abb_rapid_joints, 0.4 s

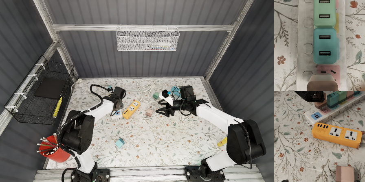R joints 15 88 56 -15 -49 -33, 327 -81 182, 22 85 -48, 95 -30 -11, 66. L joints -22 101 67 -28 -21 -34, 406 205 92, 53 17 -83, 30 -96 -1, 26. Camera -114 66 874, 64 -2 -77, -3 -100 0
T_ROB_R: MoveAbsJ [15.3,88.0,56.5,-15.3,-48.9,-32.5], vmax, fine, tool0;
T_ROB_R: g_MoveTo 65.7;
T_ROB_L: MoveAbsJ [-21.8,101.3,66.6,-27.5,-20.7,-34.2], vmax, fine, tool0;
T_ROB_L: g_MoveTo 25.7;

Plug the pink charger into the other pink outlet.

T_ROB_R: g_MoveTo 65.6;
T_ROB_L: MoveAbsJ [-20.8,102.6,68.0,-26.5,-19.3,-32.8], vmax, fine, tool0;
T_ROB_L: g_MoveTo 0.6;
